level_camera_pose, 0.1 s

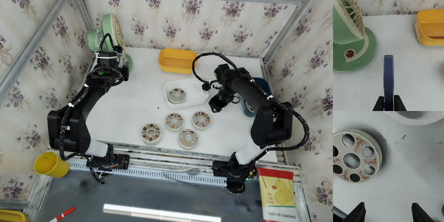R 256 781 458, -2 100 2, 74 0 67, 53. L -210 686 618, 14 63 77, 98 0 -18, 10. Camera 894, 0 87 49, 100 0 0
R564695364498600502574500567053 L447671404514563577598500482010

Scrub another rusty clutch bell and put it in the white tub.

R545696359496600502581502558052 L447671404514563576598500482000
